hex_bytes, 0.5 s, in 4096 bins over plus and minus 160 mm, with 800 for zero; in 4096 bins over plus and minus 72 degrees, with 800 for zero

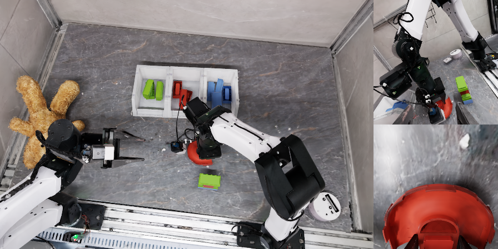R 80 851 272, 1 100 1, -12 -1 99, 41. L -112 656 210, 100 0 -7, -7 42 -90, 48. Camera 878, 1 92 39, 100 -2 0

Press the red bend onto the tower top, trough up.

80B6D73BD80B7F3885BE38008008008008008007D0
